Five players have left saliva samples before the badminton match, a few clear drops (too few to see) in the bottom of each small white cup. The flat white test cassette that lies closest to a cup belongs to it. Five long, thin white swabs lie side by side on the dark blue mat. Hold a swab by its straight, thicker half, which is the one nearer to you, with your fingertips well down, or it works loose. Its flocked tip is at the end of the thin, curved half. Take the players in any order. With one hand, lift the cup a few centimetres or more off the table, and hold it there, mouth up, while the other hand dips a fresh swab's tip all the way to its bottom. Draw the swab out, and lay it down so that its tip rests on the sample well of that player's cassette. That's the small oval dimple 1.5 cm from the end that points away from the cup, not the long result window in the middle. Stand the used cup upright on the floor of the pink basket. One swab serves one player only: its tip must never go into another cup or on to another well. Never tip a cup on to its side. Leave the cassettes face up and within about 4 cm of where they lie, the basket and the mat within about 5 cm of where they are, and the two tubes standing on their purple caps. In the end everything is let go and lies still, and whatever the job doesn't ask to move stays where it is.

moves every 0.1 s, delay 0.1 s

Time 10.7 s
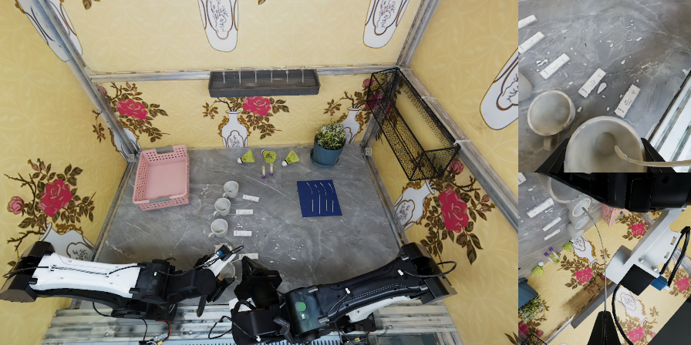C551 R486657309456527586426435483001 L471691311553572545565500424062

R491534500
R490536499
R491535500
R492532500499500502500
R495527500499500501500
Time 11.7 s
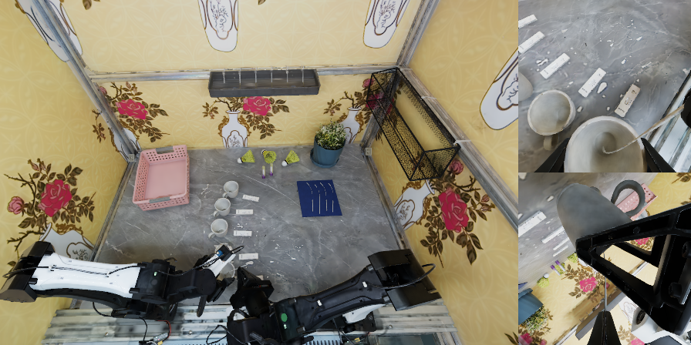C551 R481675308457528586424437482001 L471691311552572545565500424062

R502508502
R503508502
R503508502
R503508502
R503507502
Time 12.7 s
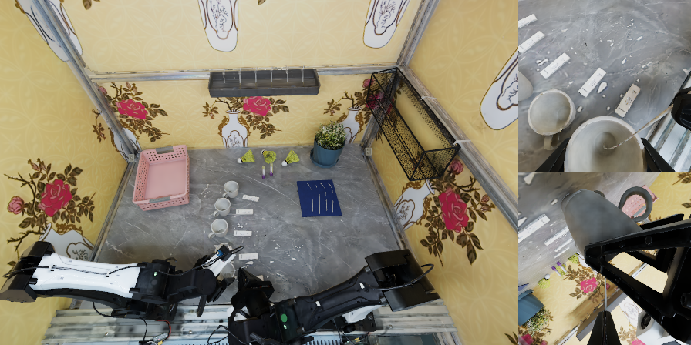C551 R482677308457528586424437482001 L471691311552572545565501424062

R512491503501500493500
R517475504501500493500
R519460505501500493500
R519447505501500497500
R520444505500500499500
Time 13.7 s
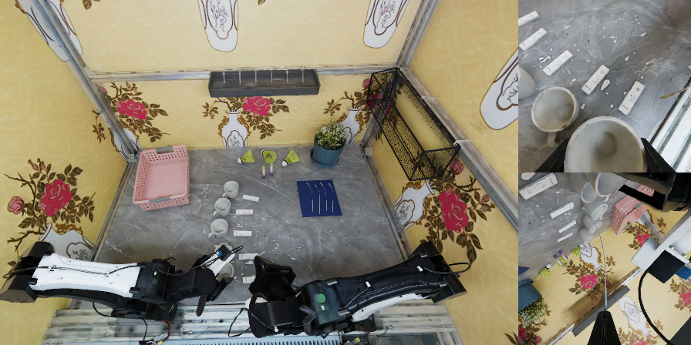C551 R495660311456541580419443486001 L469692312549574546566503425062

R522519499443510491500 L471467541499485500500
R509534500438517501500 L462463561499475498500
R500547498436520508500 L456464570499470498500
R502563497435524516500 L455465575500467497500
R502565496436527524500 L457465577501468496500
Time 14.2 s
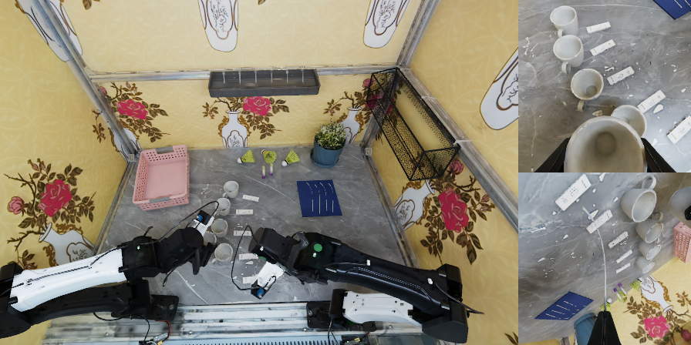C551 R504671321477586545421456543001 L452681336530574561589502454062

R507564496441532534500 L458473579502470496500
R506558500446536541500 L457479582503472496500
R511551498459535538500 L457484583504476496500
R513545499470532532500 L458484585505479496500
R508532492481521521500 L458484587507483495500
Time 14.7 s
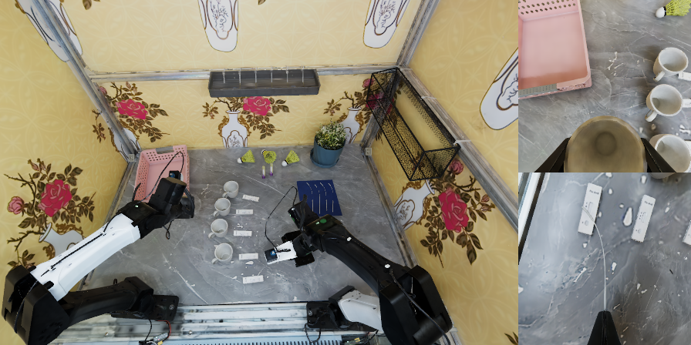C551 R518703323459591500471487595001 L427677367495575565600503504062

R503521488488512512500 L458484589509486496500
R496506491494505508500 L457490589508489497500
R494499493495502506500 L456495589507491498500
R494496495496501505500 L455500588506494498500
R495496494495501505500 L454503586506496498500
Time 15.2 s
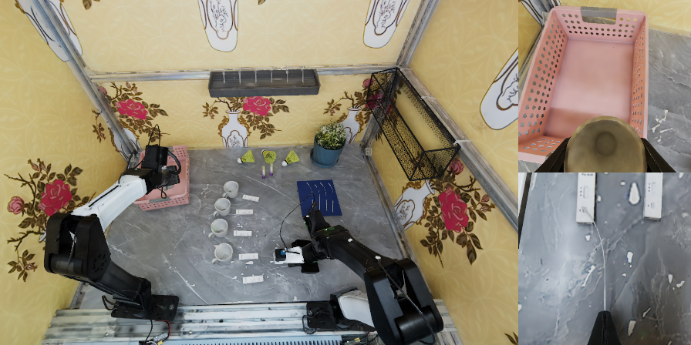C551 R521712320451587496485496599001 L403680399477576561595503531062

R495495494495501504500 L454505585505498499500
R495495493495501504500 L454506584504499499500
R495495494496501504500 L459503579505500499500
R495495494496501504500 L463502571504500499500
R496496494496501504500 L478498549504502499500
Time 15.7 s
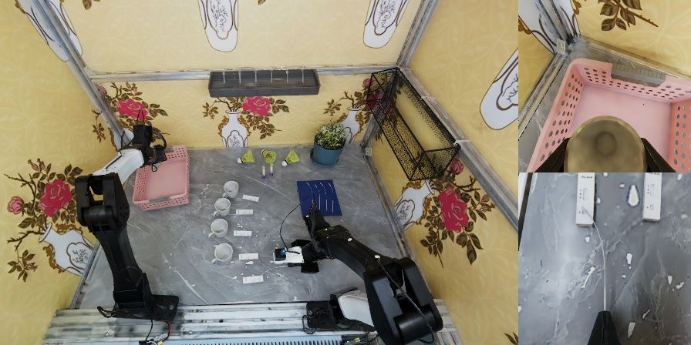C551 R521712320450586495485497599001 L380687431470574560591503542062

R497497495497501503500 L491495533504503499500
R499498497 L502495515502504499500
R500499498 L507493511502504499500
L507495509502504499500
L507497508502504499500
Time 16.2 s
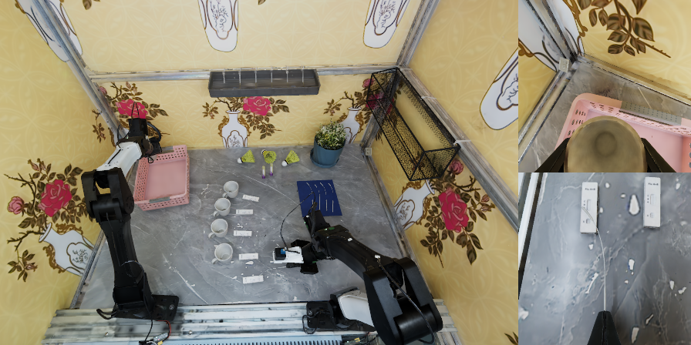C551 R519711319447584493486499599001 L374686440469573561590502543062

L507497508502504499500
L507497508502504499500
L506497507502504499500
L505497506502503500500
L504498504
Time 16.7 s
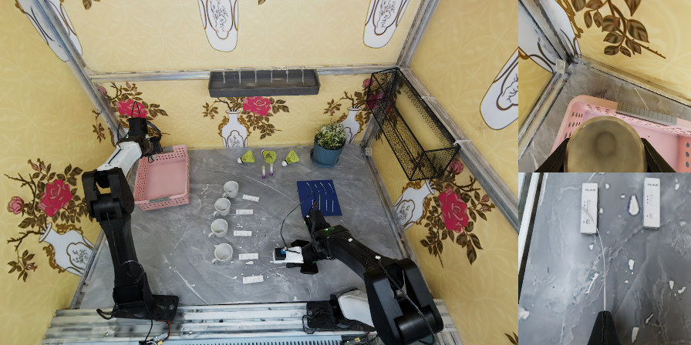C551 R519711319447584494486499599001 L375686441471573562591501541062

L502497503
L500497503
L499497503
L500498502
hold
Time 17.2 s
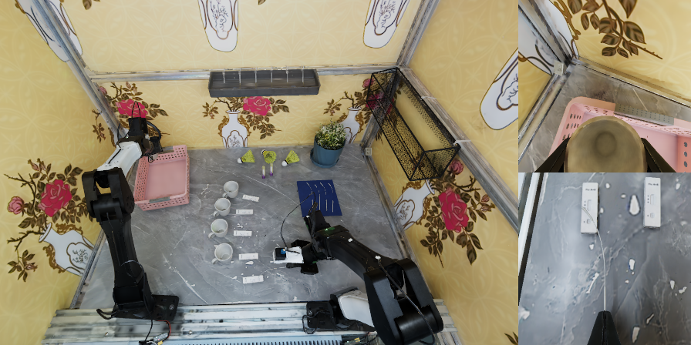C551 R519711319447584494486499599001 L375686441472572563592501540062

hold
hold
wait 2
R500502502 L499503501501499500500
R500504505501500499500 L498505504503499500500
R499507505 L498514505503499500500
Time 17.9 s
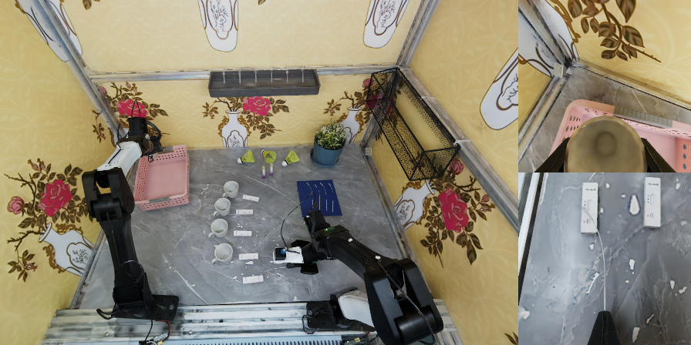C551 R519711319447584494486499599001 L375685442472571564592500540062

R499511505 L499525504
R499513503 L500538500
R500514502 L500544497
R500511501500500498500 L500542495497499499500
R501509500 L500536496
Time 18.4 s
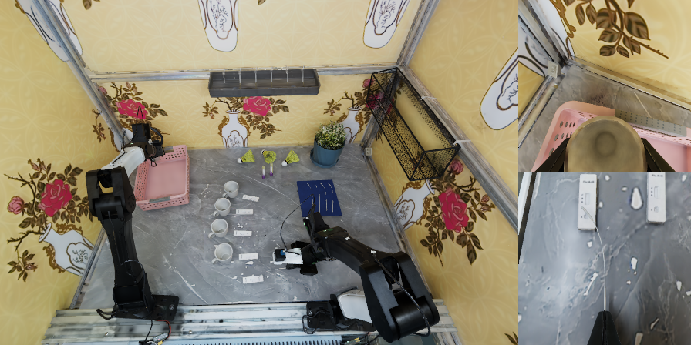C551 R519714319447584493486500599001 L375694443471570565592500540062

R501506501 L500526497498499500500
R501506500499500498500 L500521496
R501504501 L500515495
R500504501 L500513494
R500503502 L500511494
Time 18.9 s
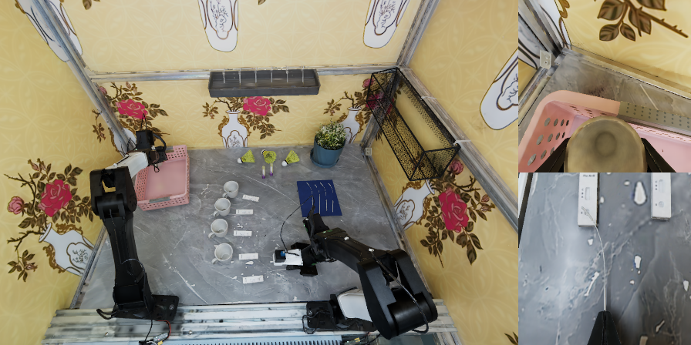C551 R520715319447585493487500599001 L375701443472571565592500540062

R500503502 L500509495
R500502502 L500508495
L500509494497499500500
L500508494497499500500
R499499501 L500506496
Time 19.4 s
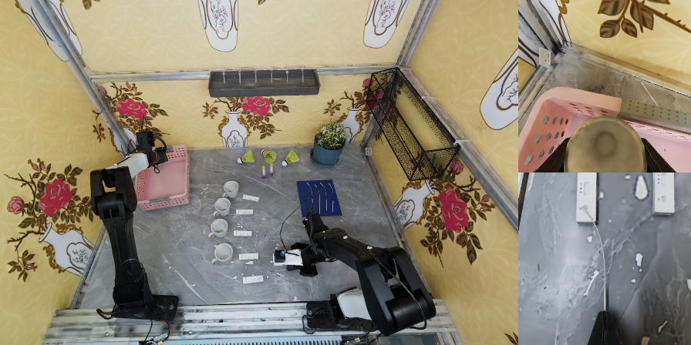C551 R520716319448585492487501599001 L375702443471571564591500540062

L500504497
L500503498
L501503498
L501503498
L501503498
L501502499
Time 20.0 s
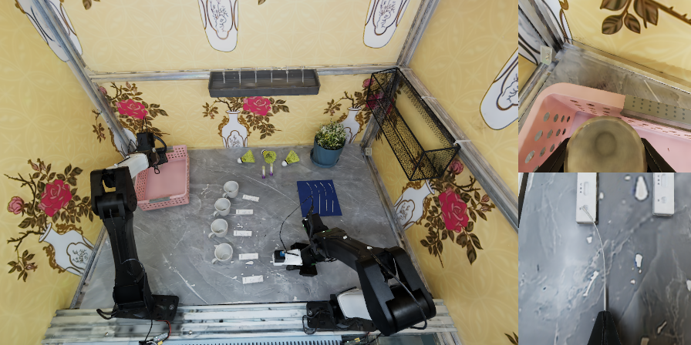C551 R520716319448585492487501599001 L374703442471572563591501541062

hold
hold
hold
hold
hold
L501498501
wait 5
R500499501500500501514 L499498501501500500514
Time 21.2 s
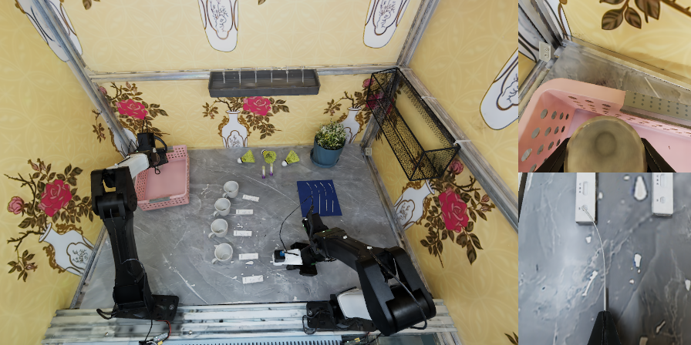C551 R520716319449585492487501599001 L375704442471572563591501541062

R500499500500500501509 L499498501501500500512
R500500500500500501506 L500498501501500500508
R500500500 L500499501
L500499500
L500499500
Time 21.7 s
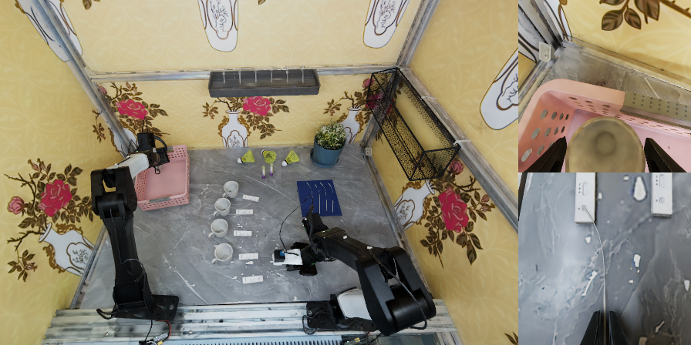C551 R520716319449585493487501599009 L375704442471572563591501541073

hold
R499500499500499500511 L500499499
R499500499500499500511 L500498499
R500499498499500500507 L500488499502500500500
R501499497 L500477499504500500500
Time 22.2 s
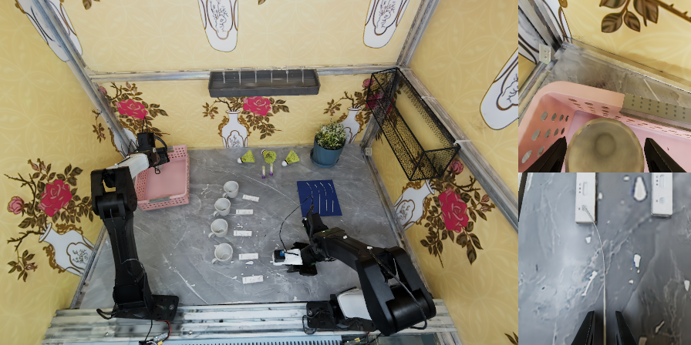C551 R520716319449585493487500599019 L375704442471572563591501541073

R502490492496500499500 L500467499505500500500
R503482486494500498500 L500456499507500500500
R508471499493510495500 L501445499509500501500
R514465512492519492500 L503442498510501501500
R524463536492538487500 L516443485510504501500
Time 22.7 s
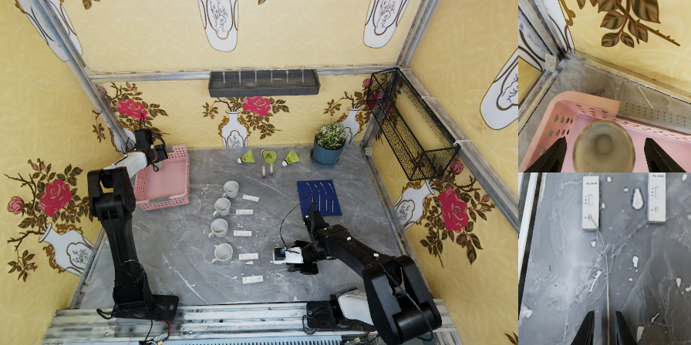C551 R520710320449585493489502599019 L375696442470568567591499541073

R534464553492553482500 L529447472510507501500
R539468567495563483500 L550460448506514501500
R540471577500568486500 L564468434503520501500
R542483579502570490500 L571477422500525501510
R543491580505572494500 L572483420499527502510
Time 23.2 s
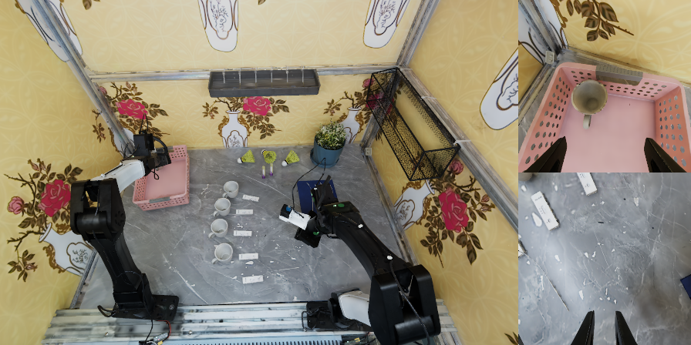C551 R529694342463591518549503587019 L390685423479566572595498530075

R544495583510573499500 L571489418499529502506
R544492587516574503500 L570495417498531502500
R542496587521568505500 L568500414497533502500
R540501586523562507500 L566504410495534502500
R533511571519546504500 L563509407494536503500
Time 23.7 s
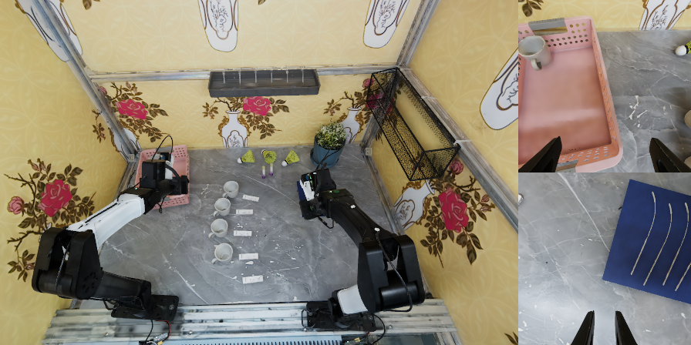C551 R541696368489590542597499525019 L419682389505567574600499494083

R527516559514531502500 L560513405494538503500
R519515543512519500500 L557520405495541504500
R514513532511512499500 L556525404495544504500
R510514522510508498500 L555528407496545504500
R509519514507506497500 L553527411497546504500
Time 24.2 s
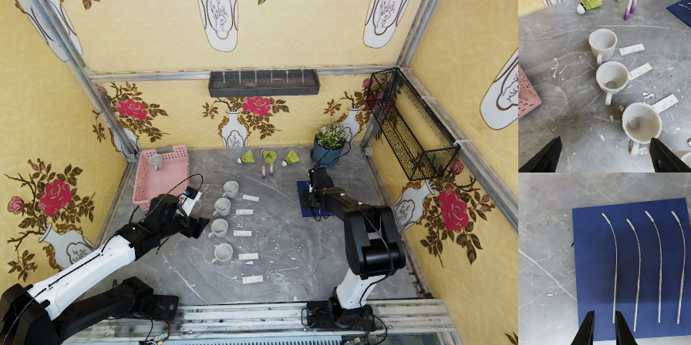C551 R546706382499586550600503497019 L446686353540569561583501445083

R509523508505505497500 L540525429498537503500
R509522506504505497500 L527523446498528502500
R509517506504505497500 L511519469498516502500
R509514507504505497500 L503513483499508501500
R510511505503505497500 L501505493500504500500
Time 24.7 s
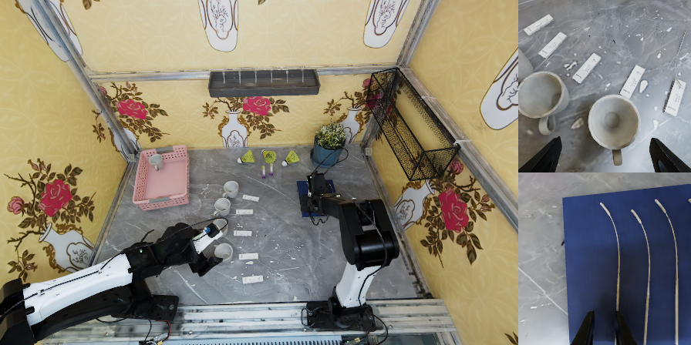C551 R546714383500586551600503496019 L459696329557573538555501416083

R510511503502505496500 L502502495501504499500
R510508502502505496500 L502499497501503499500
R510508502502505496500 L502499497501503499500
R510507502502505496500 L501499497501503499500
R510507501502505496500 L501499497
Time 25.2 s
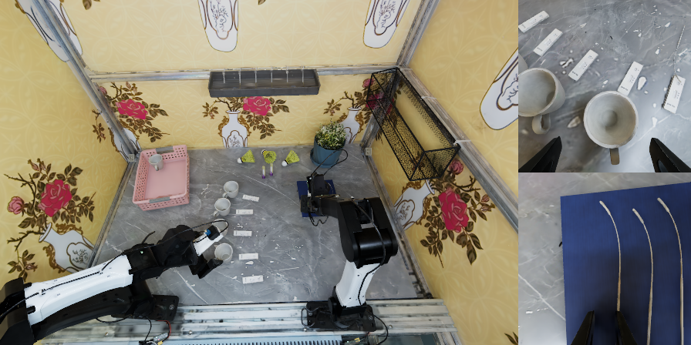C551 R546716383500586551600503496019 L459697329557573537554501416083

R510507501502505496500 L501499497
R510507501501505496500 L501500498
R509507501501505497500
R509507500500505497500
R508507499500504497500
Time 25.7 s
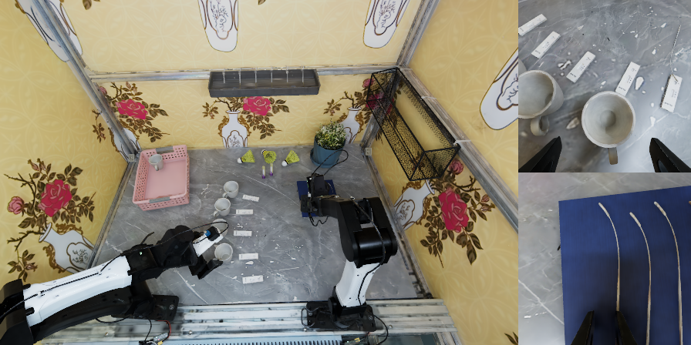C551 R547716384501585553600502495019 L459697328558573536552501415083

R507507497499503497500
R505507496498502498500
R503507495497501499500
R501505494497500500500
R501505494497500500500
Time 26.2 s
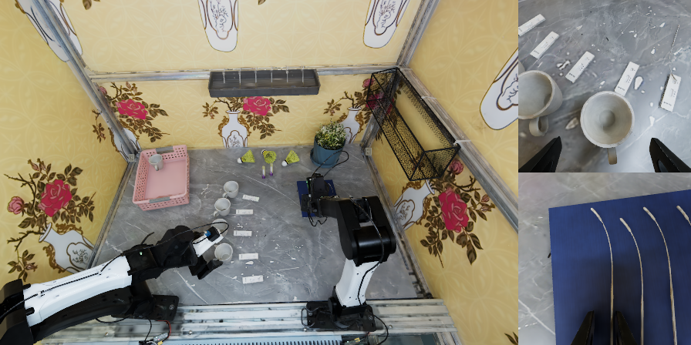C551 R548716385504583555600500492019 L459697328559573536552501414083

R501505494497500500500
R501505494497500500500
R501505494497500500500
R501505494497500500500
R501505494497500500500
R501505494497500500500
R501505494497500500500
R500504495
R500504495
R500504495
R500504496
R500504496
R500503496
R500503496
R500504495
R500503496
R500504495
R500504498498500500488 L508497505502499497500
R500504500498500500488 L515495510504499494500
R501504500497500500494 L520502513504499494500
R502504499 L522508512503500495500
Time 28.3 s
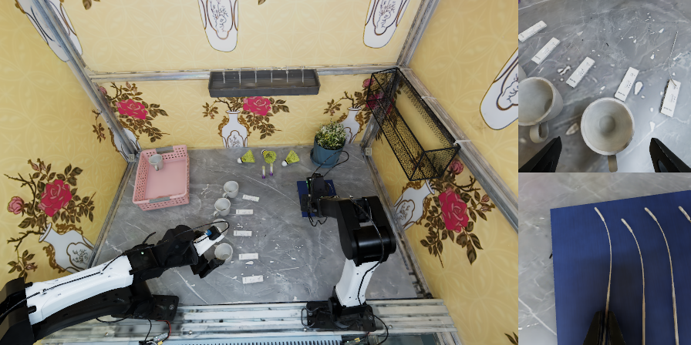C551 R548716385504583555600501492006 L462697329561570537551501414083

R501504499497500499494 L519514509501500498500
R501504499498500499494 L515515507500500499500
R502502499 L510510505500500499495
R502500499 L505508503499499500495
R502497495496500499500 L503504501499499500494
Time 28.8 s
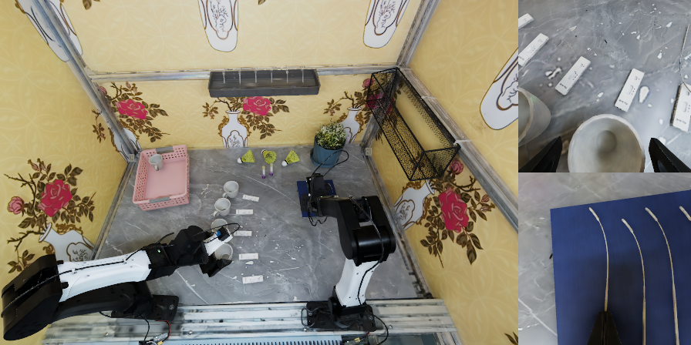C551 R548716386504584555600501492001 L466704331560572536550501414080

R503495491494500498500 L501502501500499500494
R503478484493498495500 L501501501500499500494
R502461478492495493500 L500502500500499501494
R494436469494483481500 L500502500499499501494
R485414470499471471500 L500502499499499501494
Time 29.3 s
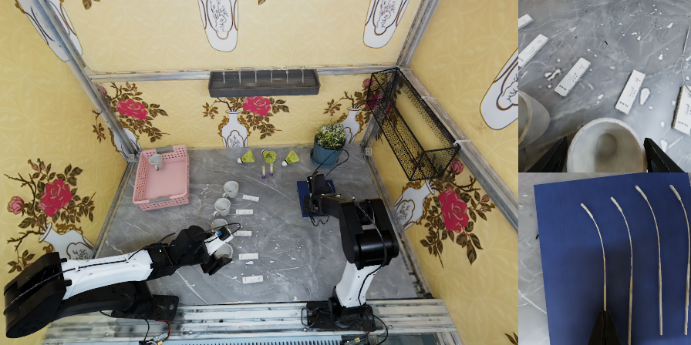C551 R551715378508589544600495492001 L467705332560572536550501414070

R469399472505456461500 L500502500499499501494
R458393472508446457500 L500501500500500500494
R455396468509441453500 L500500500500500500494
R456399465509440451500 L500499500500500500494
R454401466513440451500 L495499497498500503494
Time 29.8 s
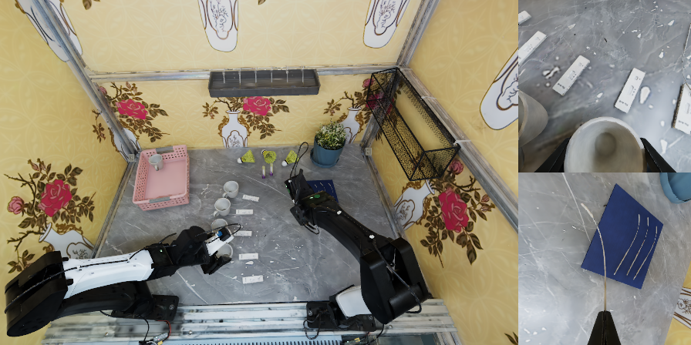C551 R538687361523584550573452548001 L466705331559572535551501414062

R451400467517440453500 L490498493496500505495
R447412466523442456500 L491486492496502505495
R444423465527444460500 L494474491497504504507
R442442461529447461500 L502462497500507501500
R440456458531451462500 L509456501502510497500
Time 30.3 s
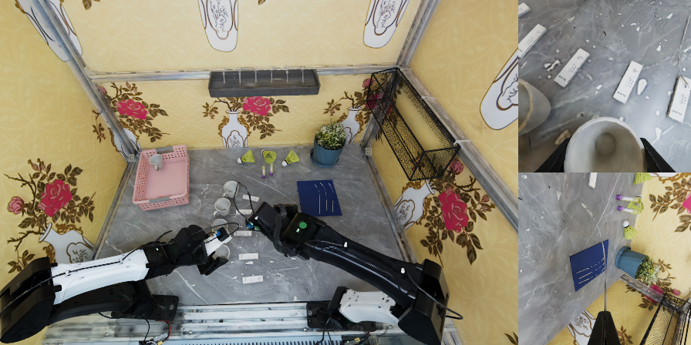C551 R517662344513561578481424563001 L464702330556576533550500414062

R434469457531457467500 L508466502502510496500
R427472458531462473500 L505478502502509497500
R430478468524473485500 L502487501502506498500
R436484475517482494500 L502489502502504498500
R453482487510492503500 L503488503502503497500
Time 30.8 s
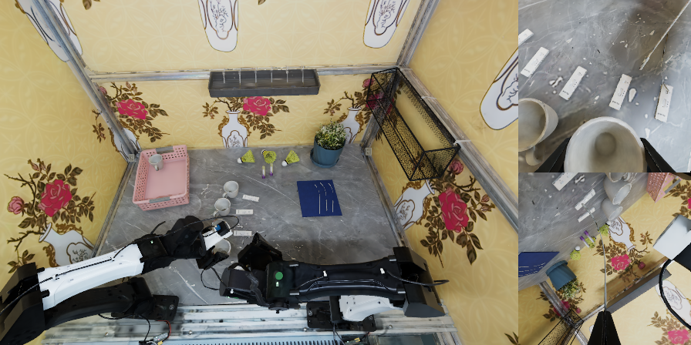C551 R492663327488537592420442513001 L466694330560574530544500410062

R465478494506496509500 L503487503502502497500
R474469496504498514500 L504487503502502497500
R480466497504498517500 L504487502502502497500
R483467497503498516500 L504487503502502497500
R484469496503498515500 L504488503502502497500
